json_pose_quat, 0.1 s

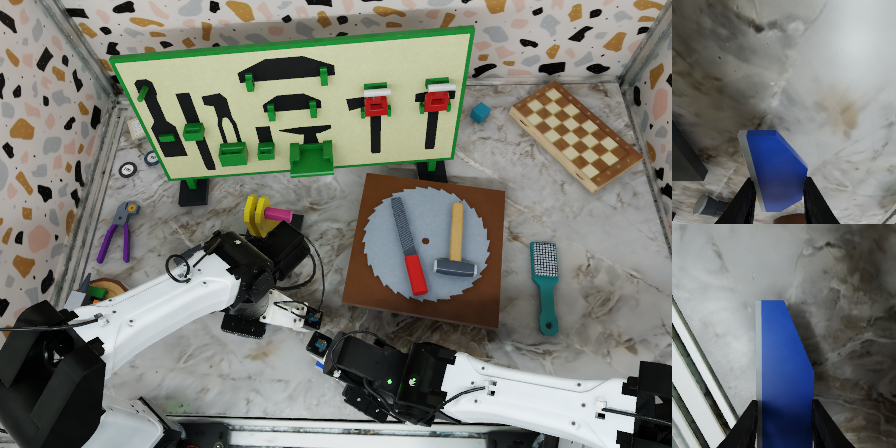R 107 -10 54, 17 32 -93, 90 -45 1, 39. L 208 179 55, 4 20 -98, -99 17 -1, 33. Camera -13 -21 860, 44 7 -90, 3 -100 -6
{"right": {"position": [0.107, -0.010, 0.054], "rotation": [0.092, -0.836, -0.518, -0.156], "gripper": 0.039}, "left": {"position": [0.208, 0.179, 0.055], "rotation": [0.080, -0.642, 0.760, 0.063], "gripper": 0.033}}

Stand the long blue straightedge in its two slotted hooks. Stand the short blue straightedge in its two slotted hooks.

{"right": {"gripper": 0.000}, "left": {"position": [0.217, 0.165, 0.070], "rotation": [0.088, -0.683, 0.724, 0.032], "gripper": 0.000}}
